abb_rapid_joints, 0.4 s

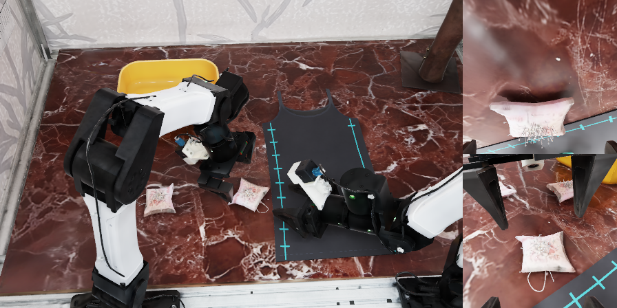R joints 58 86 13 48 1 1, 188 -11 66, 50 76 -41, 83 -55 0, 66. L joints -32 100 67 -50 17 -96, 253 87 60, -7 -30 -95, 89 -45 7, 93. Camera -315 130 883, 61 -3 -79, -5 -100 0
T_ROB_R: MoveAbsJ [58.3,85.9,12.7,48.4,1.2,0.6], vmax, fine, tool0;
T_ROB_R: g_MoveTo 66.0;
T_ROB_L: MoveAbsJ [-31.9,100.1,66.8,-50.3,17.2,-96.0], vmax, fine, tool0;
T_ROB_L: g_MoveTo 93.4;

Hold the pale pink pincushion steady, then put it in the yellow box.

T_ROB_R: g_MoveTo 65.1;
T_ROB_L: MoveAbsJ [-31.9,104.3,63.7,-45.3,23.3,-99.9], vmax, fine, tool0;
T_ROB_L: g_MoveTo 88.0;
